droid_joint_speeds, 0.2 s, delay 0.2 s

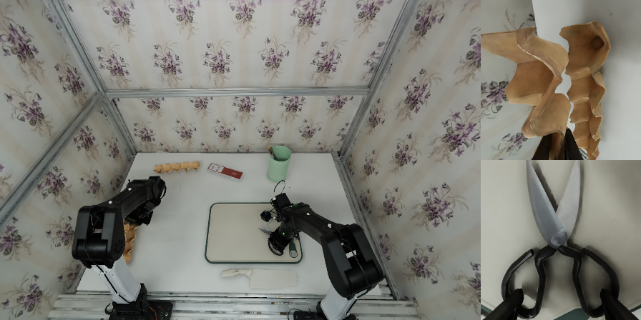R joints 23 99 57 -44 -3 -26, 271 -179 27, 5 7 -100, 75 -66 0, 75. L joints 2 104 69 -64 -44 -4, 283 431 100, -14 69 -71, -1 -72 -70, 11. Camera -108 -53 916, 67 6 -74, 6 -100 -2

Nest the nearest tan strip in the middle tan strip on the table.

[0.00, 0.00, 0.00, 0.00, 0.00, 0.00, 0.18, -0.01, 0.03, -0.12, 0.25, -0.04, 0.03, 1.00]
